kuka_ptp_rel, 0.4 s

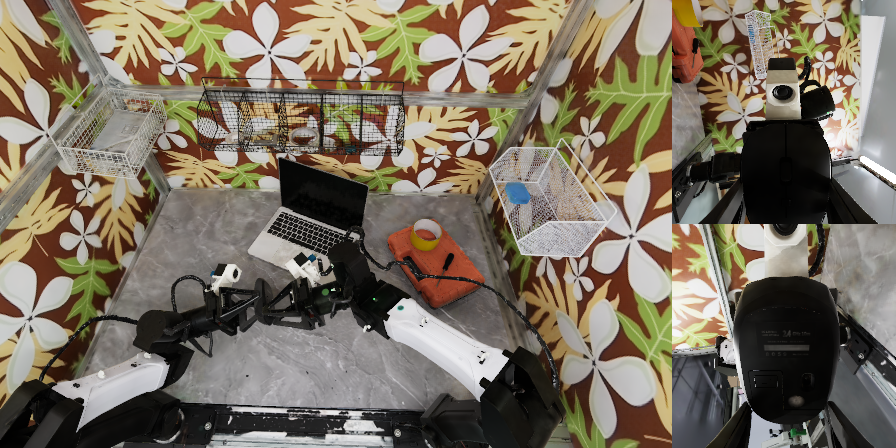R joints 43 79 54 0 -59 70, 165 52 266, -24 95 -22, 3 -22 -98, 53. L joints -21 64 9 76 50 -108, 195 88 260, 26 -94 23, -5 22 97, 56. Camera -88 -75 888, 61 1 -79, 3 -100 0

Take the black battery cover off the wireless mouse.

R: PTP_REL {A1 -2.53, A2 -0.71, A3 0.90, A4 -3.72, A5 -2.50, A6 -2.38}
R: GRIP(47.7)
L: PTP_REL {A1 -0.05, A2 -0.12, A3 0.12, A4 -0.31, A5 -0.14, A6 0.05}
L: GRIP(45.8)
